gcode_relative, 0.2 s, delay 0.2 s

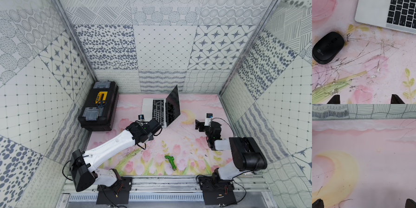R 393 -295 77, 92 5 -39, 3 -100 -5, 91. L 236 130 180, 47 6 -88, 18 -98 2, 56. Camera -105 61 907, 63 -1 -78, -1 -100 0

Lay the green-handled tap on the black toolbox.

T2 G91 G1 X-9.5 Y-12.1 Z-5.4 A-0.1 B0.1 C0.8 S54.9
